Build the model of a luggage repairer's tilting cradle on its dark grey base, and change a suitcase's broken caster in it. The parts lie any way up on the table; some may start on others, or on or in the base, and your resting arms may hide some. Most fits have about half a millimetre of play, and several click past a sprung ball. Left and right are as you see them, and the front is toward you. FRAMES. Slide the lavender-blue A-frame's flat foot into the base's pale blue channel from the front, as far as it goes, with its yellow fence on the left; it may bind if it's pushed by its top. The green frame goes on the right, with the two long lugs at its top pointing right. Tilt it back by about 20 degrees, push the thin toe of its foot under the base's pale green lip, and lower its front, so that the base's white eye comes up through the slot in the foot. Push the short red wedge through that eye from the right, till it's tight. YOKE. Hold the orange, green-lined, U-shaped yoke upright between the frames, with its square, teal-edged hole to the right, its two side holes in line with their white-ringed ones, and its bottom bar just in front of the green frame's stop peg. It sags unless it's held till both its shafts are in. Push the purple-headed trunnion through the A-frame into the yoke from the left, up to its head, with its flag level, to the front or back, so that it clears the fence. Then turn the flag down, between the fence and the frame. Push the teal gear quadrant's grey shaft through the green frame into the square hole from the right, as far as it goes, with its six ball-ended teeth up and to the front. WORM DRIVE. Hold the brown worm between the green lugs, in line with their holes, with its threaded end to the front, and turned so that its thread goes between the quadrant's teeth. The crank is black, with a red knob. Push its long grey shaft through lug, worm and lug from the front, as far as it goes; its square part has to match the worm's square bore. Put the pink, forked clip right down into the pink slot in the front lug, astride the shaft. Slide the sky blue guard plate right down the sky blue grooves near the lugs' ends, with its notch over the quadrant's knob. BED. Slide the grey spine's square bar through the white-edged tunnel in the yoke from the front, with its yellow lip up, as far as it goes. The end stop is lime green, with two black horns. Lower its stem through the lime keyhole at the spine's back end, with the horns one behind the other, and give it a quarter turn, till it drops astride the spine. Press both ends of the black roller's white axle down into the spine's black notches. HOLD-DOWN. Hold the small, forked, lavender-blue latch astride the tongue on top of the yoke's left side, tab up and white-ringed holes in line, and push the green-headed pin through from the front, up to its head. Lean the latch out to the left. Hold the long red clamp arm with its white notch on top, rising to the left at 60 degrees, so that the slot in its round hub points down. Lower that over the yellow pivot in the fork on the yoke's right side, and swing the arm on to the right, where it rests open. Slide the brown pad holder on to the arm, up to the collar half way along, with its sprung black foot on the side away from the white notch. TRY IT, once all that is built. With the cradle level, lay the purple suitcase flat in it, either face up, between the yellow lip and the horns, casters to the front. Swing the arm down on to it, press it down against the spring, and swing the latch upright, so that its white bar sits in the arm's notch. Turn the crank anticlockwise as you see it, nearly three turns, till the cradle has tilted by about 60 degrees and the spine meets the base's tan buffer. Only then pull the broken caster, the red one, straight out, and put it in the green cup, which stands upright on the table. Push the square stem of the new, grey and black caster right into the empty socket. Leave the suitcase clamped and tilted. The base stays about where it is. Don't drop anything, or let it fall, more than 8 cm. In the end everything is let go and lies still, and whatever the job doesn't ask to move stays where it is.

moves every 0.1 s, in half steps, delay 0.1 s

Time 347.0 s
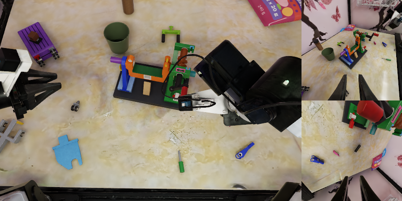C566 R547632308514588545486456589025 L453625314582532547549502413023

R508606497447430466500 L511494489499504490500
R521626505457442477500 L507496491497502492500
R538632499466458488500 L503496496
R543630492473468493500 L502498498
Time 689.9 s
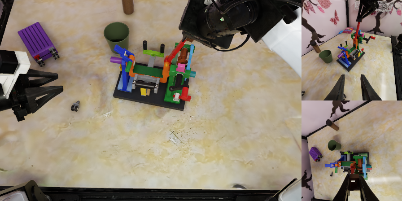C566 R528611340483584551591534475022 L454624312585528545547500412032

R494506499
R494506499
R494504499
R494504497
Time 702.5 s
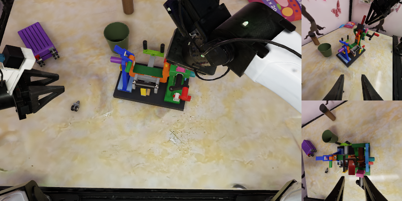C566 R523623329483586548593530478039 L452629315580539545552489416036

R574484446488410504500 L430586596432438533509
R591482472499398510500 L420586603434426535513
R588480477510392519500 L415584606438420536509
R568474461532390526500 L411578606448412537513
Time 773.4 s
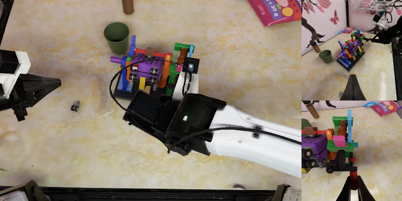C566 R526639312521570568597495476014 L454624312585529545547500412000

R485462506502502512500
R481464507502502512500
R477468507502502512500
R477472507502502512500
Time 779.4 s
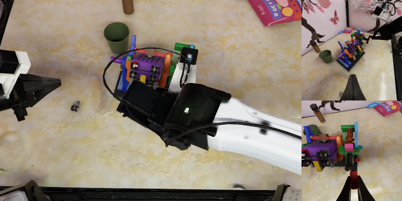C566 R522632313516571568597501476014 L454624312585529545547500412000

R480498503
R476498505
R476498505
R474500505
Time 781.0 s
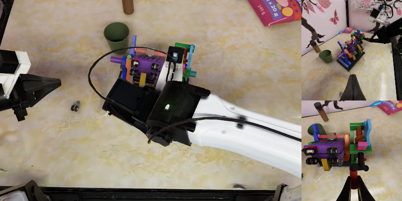C566 R515634314516572568597502476014 L454624312585529545547500412000

R484520502
R486518502
R488522500
R488526500
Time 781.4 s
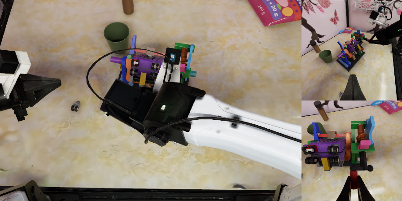C566 R514636315516572568597501476014 L454624312585529545547500412000

R490526499
R492528499
R494530499
R496528499
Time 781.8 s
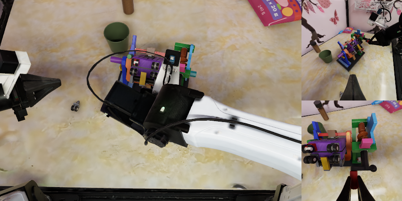C566 R514637315515572568597503476014 L454624312585529545547500412000

R500528500499500496500
R504528499
R506526501499502494500
R508526499499502494500
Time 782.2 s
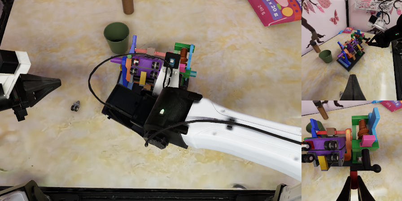C566 R514640315515572568597503476014 L454624312585529545547500412000

R510524497499500494500
R510526497499500494500
R514524496
R514516496
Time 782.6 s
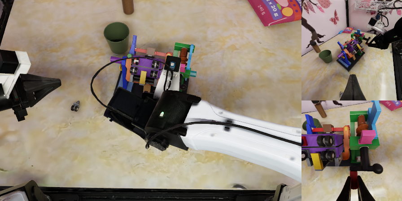C566 R515642314516572568597501476014 L454624312585529545547500412000

R512514496
R514510496
R518510496
R518510496
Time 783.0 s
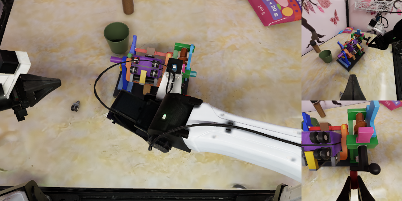C566 R516643314516571568597502476014 L454624312585529545547500412000

R520508495
R522506495
R522504495
R524502495499500494500
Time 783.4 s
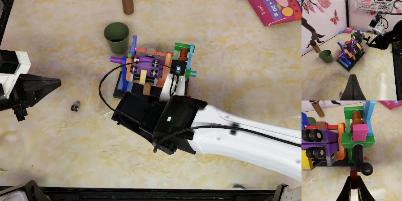C566 R518644314516571568597502476014 L454624312585529545547500412000

R526500495
R526500495499500494500
R529498494499500494500
R531494494499502492500
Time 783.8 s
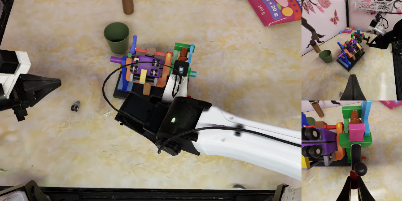C566 R519645313515571569597503476014 L454624312585529545547500412000

R528492494499502494500
R528488494
R528486494
R526486495
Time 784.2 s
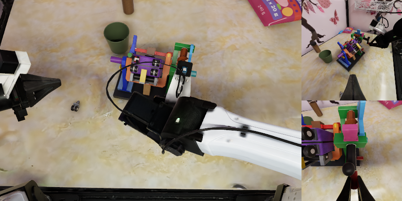C566 R521644313516572568597502476014 L454624312585529545547500412000

R522488497
R520488497
R518488498
R518488498
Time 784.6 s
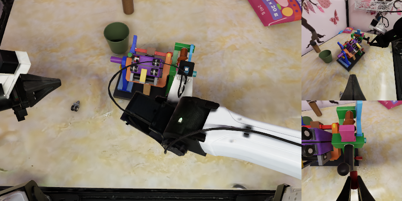C566 R522644313516572568597502476014 L454624312585529545547500412000

R518488498
R516490498
R512490498
R506494501
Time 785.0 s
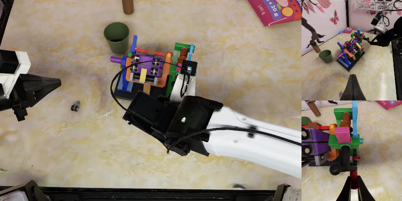C566 R524643312517572567597500475014 L454624312585529545547500412000

hold
hold
hold
R504494501
R508490501504500498500
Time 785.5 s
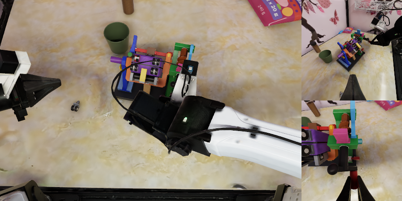C566 R524643312517572567597500475014 L454624312585529545547500412000

R508490501
R508486501504500499500
R508480501
R508482501
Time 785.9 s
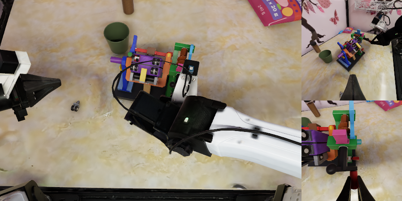C566 R524642312517572568597500476014 L454624312585529545547500412000

R506482501
R504482503
R504482503
R504482503
R504482503
R502484502
R502484502
R501488504
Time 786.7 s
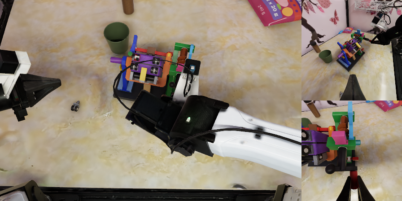C566 R525641312517572568597500476014 L454624312585529545547500412000

R499492504
R494498503
R496500502
R496500502
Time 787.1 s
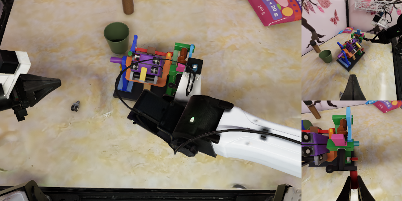C566 R526640312517571568597500476014 L454624312585529545547500412000

R497500504
R497502504
R496502502
R496502502
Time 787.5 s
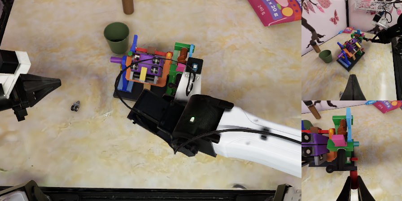C566 R526640312517571568597500476014 L454624312585529545547500412000

R496502502
R498502502500500502490
R498504500
R496504501
R496504501
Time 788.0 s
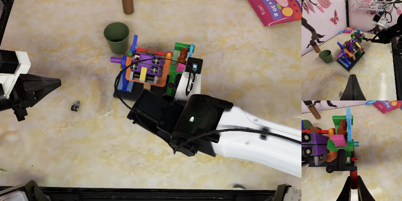C566 R526640312517571568597500476014 L454624312585529545547500412000

R496504501500500502516
R496504501500500502516
R496504501500500502513
R493512493495498505500
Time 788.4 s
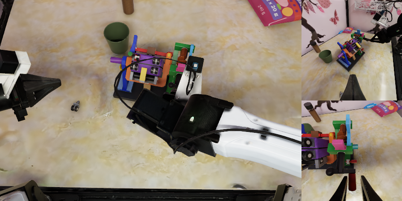C566 R526638313519568571597499475029 L454624312585529545547500412000

R493516491491498505500
R493516491490498503500
R496516472490500503500
R497514460492500501500
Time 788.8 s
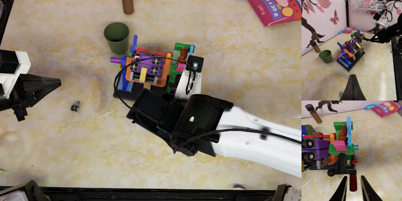C566 R526638313518568571597501475029 L454624312585529545547500412000

R501512458492502499500
R503510459494502497500
R504506465494502497500
R502504467
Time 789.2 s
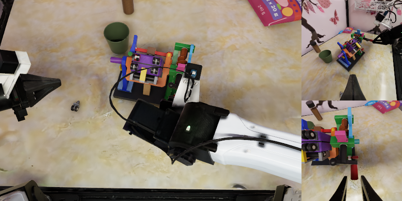C566 R524639308517570570597502475029 L454624312585529545547500412000

R500502472496498497500
R499502474
R499500476
R499500476
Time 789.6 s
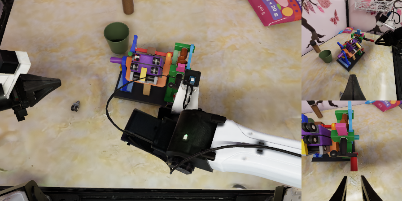C566 R524639305517570569597501476029 L454624312585529545547500412000

R500498482
R502500488
R505502491
R505502493
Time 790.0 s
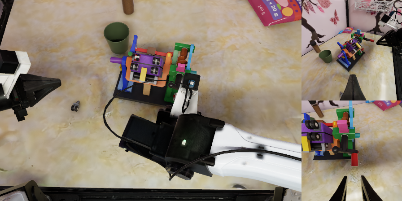C566 R523639303516570569597502476029 L454624312585529545547500412000

R505502493
R503502494
R503504494
R501504496
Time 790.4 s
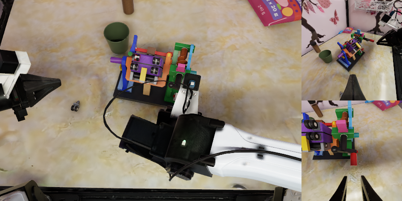C566 R523639303517571569597501475029 L454624312585529545547500412000

R502504498
hold
hold
hold
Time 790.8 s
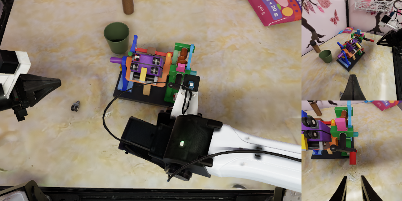C566 R523639302518571568597500475029 L454624312585529545547500412000

hold
R504482498498498498500 L501500510494494503514
R510466497497498492500 L503502520491486505505
R509436493491494491500 L508506531483472510500
R511418491484490488500 L513510539478458515500
R534446496456472486500 L524510547472444520508
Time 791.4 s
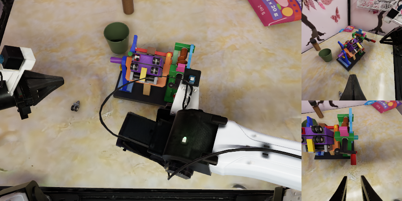C566 R523632302517571568597500476029 L457624313582533547550497414001

R561488500427458479500 L529510557469432522508
R581538504412440487500 L532514560467426524509
R574554497410426504500 L526516563465420527506
R554552483423410530500 L527508567466414533509
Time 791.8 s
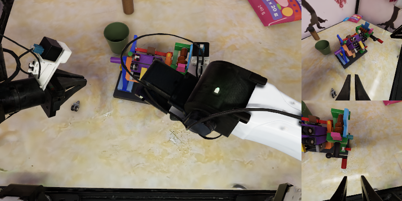C566 R532630307515588545599489490029 L468628315568552552565490424010

R535546477436402551500 L531498571468410536506
R518524484465398571500 L541498565467412539509
R505502493489396586500 L542500561465412541506
R500476502520402592500 L535498554472424536507
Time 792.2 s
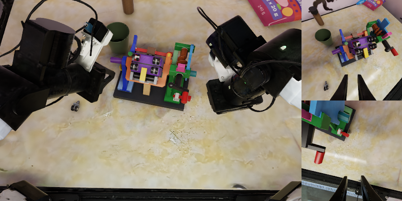C566 R545638307487598513597510523029 L482629321542573553584491447021

R497456510544408595500 L530498543478436531500
R500440514570420590500 L514498530485448524505
R506430517586430586500 L510494527488458520500
R514420518600442574500 L505494524496468515500
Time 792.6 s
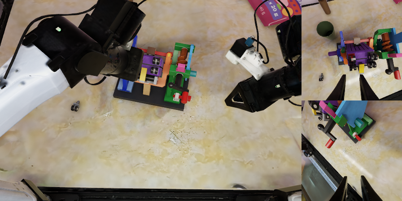C566 R551635309446583514574539554029 L492629327519585549595497469028

R523414519609452567500 L507492521500478512500
R526418513610464552500 L498494516503484510500
R527420507604474543500 L492492515505488507500
R525430503593484530500 L488494514507490507500
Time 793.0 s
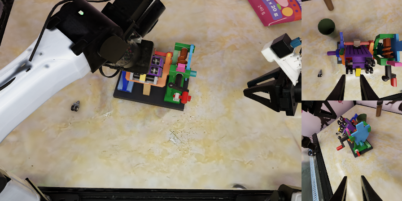C566 R559626312424555534555528579029 L495629328512588546597499477029

R524438501582490524500 L490492515509492507500
R512466496557494517500 L492492517509492505500
R503492494534496514500 L492492517509492505500
R495498493521496509500 L494494515509494505500
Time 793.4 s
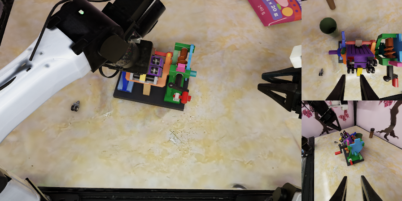C566 R564621312419536546552507585029 L494629328510588547598500479029

R496494497515496508500 L495496511506496503500
R498486498515496508500 L499498506
R498486496513498508500 L502500504
R498486496513498508500 L504500501
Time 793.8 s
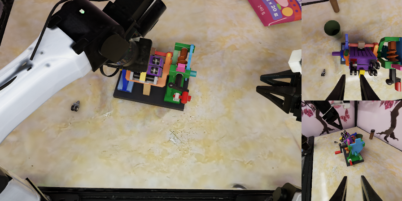C566 R564622312419535546551504586029 L493628330507587549598503481029

R498488496511498509500 L504500501
R498490496509498509500
R496492497507498505500
R498494496
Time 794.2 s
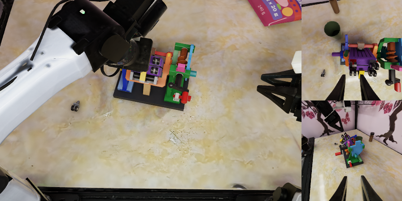C566 R564621312417531547550502586029 L493628330507586550598503481029

hold
hold
hold
hold
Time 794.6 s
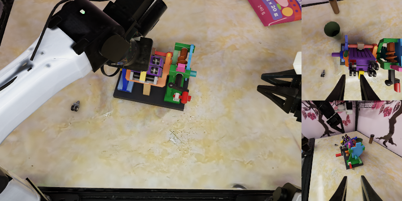C566 R563620312417529547550501587029 L493628330508586550598503481029

hold
hold
hold
hold
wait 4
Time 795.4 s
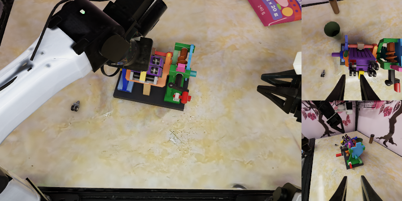C566 R563620311417529547550501587029 L493628330508586550598503481029

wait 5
L501506506498502498500
L504510512498504498500
L506514513
L504518516500504498500
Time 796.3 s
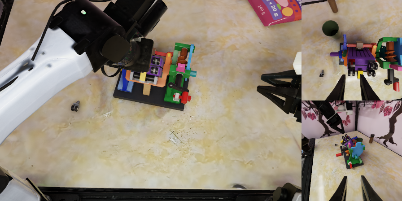C566 R563620311417529547550501587029 L494629330509587549598501480029

L500518516
L500516518
L500510518
L502512518
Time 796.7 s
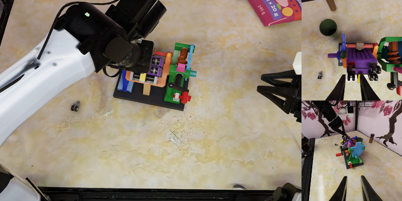C566 R563620312417529547550501587029 L494632331510587548598501479029

L500514518
L500516518
L498516516
L498516514500500502500
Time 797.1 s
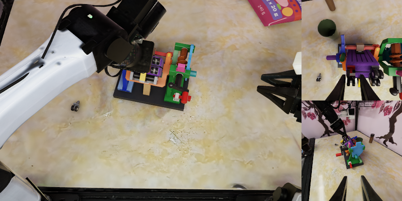C566 R563620312417529547550502587029 L495634333510587548598500479029

L498510512
L500504512
L497500510
L497496510
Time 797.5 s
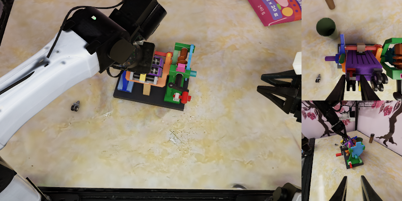C566 R563620312417529547550502587029 L495636333509587548598501479029

L497496508
L497496508
L497496508
L499496506
L501496504
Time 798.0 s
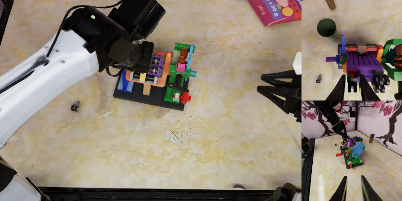C566 R563620312417529547550502587029 L494636334509587548598501479029

L502496502
L502494502
L502494502
L502494502
L500496502
hold
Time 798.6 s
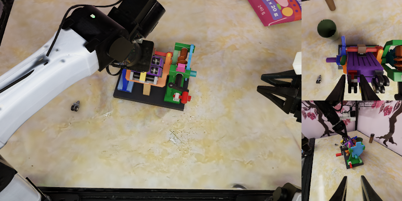C566 R563620312417529547550502587029 L494636334509587548598501479029

hold
L500500500500500500471
L500500500500500500471
L500500500500500500484
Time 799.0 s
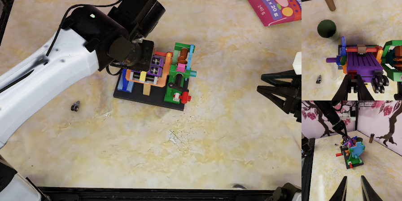C566 R563620312417529547550502587029 L494636334509587548598501479016

L500500500500500500485
L500500500500500500485
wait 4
L502494498
L503488496502502498490
L503484494
L503478494503502496490
L505472493505502495490
L505466493505502495490
L505468493505502495490
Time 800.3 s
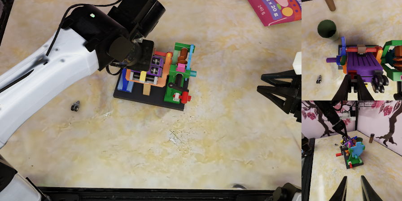C566 R563620312417529547550502587029 L494636334509587548598501479016

L503468494505502495490
L501470496507500495490
L501470496507500495490
L501470496507500495490
